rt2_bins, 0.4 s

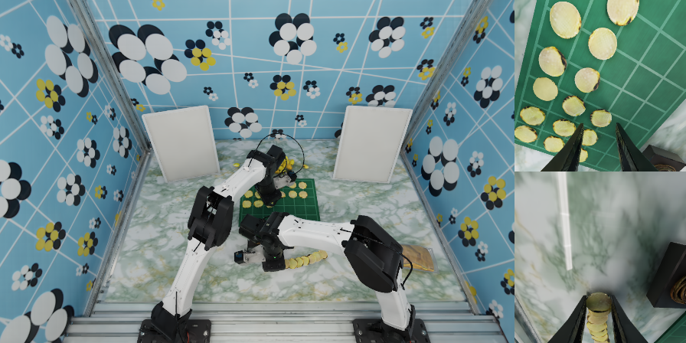R 195 24 18, 0 1 -100, 100 10 0, 32. L 428 22 35, 7 -15 -99, -89 -45 1, 42. Camera -114 62 882, 62 1 -78, 0 -100 -1

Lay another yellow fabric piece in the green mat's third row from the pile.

0 135 67 169 156 129 96 195 81 163 153 137 134 138 115
